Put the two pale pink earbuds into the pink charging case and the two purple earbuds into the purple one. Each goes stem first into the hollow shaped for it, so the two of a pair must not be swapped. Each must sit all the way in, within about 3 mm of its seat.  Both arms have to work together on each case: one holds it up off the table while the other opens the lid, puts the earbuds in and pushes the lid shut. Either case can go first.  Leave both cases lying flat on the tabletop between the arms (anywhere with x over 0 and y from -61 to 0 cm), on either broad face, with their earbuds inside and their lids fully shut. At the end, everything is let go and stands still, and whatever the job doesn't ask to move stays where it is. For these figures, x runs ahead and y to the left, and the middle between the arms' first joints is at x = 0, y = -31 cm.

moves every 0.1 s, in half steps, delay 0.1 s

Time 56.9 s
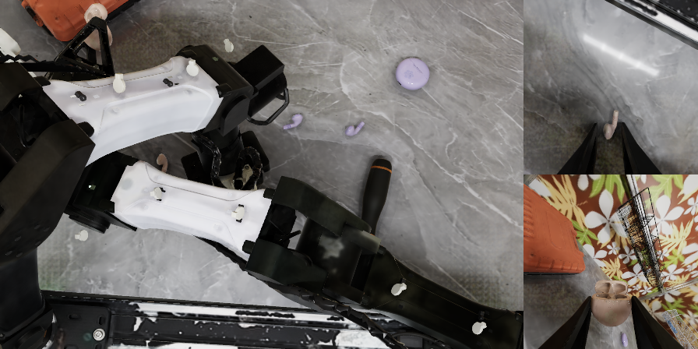C573 R453654347521500598550414490049 L495699303513593467408499462031

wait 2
L502500502500500500493
L502498502500500500493
L500498500500500500480
L500498500500498502483
L500498500500498502492
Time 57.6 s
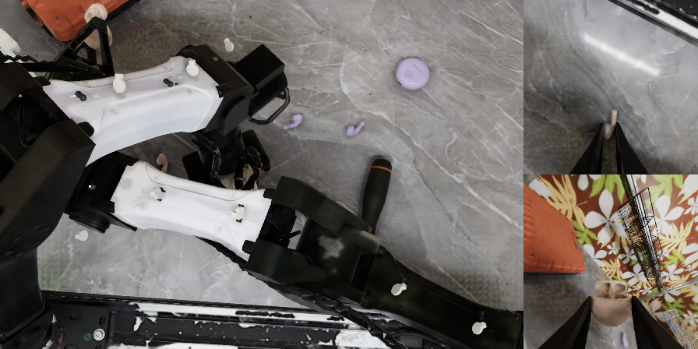C573 R453654347521500598550414490049 L495699303514594467407500462015

hold
hold
hold
L500488500500500500505
L500478500
L500458500
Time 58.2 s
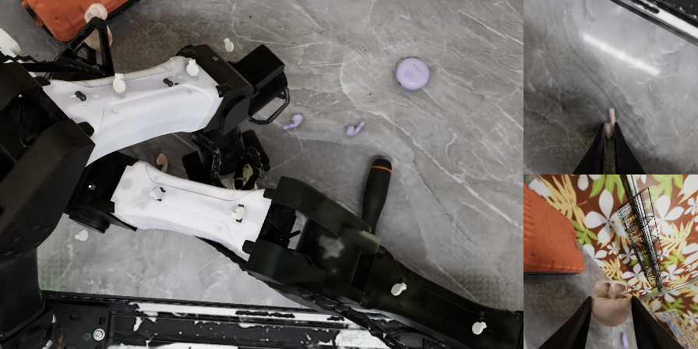C573 R453654347521500598550414490049 L495698303513594467407500462014

L502440500
R500502498498500504490 L498440502507496508500
R498506498497498508490 L492446503515494515500
R494508494495498512490 L482444507524490524500
R491508493495498514490 L475442512530490532500
